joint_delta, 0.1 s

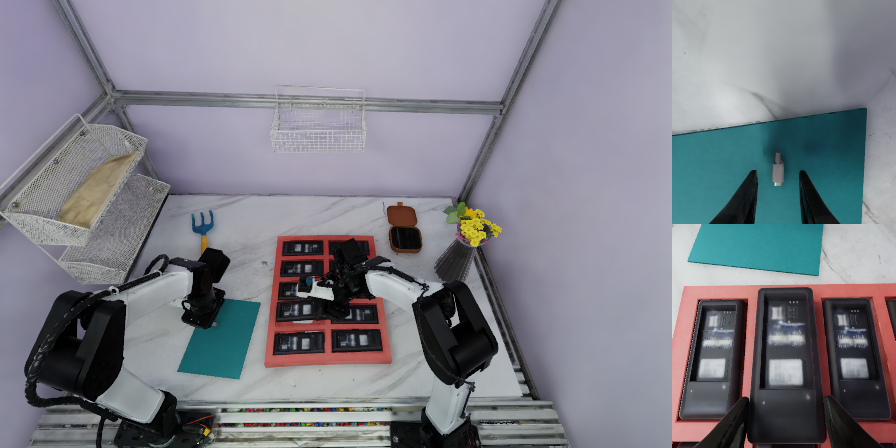R joints 31 104 67 -32 -34 -57, 284 -19 70, -5 62 -78, 100 7 -1, 55. L joints -12 91 52 -51 -10 -90, 253 278 35, 3 16 -99, 98 -21 -1, 31. Camera -98 -54 862, 65 0 -76, 3 -100 3

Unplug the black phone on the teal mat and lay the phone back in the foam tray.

R500500500500500500486 L526477520459561541501
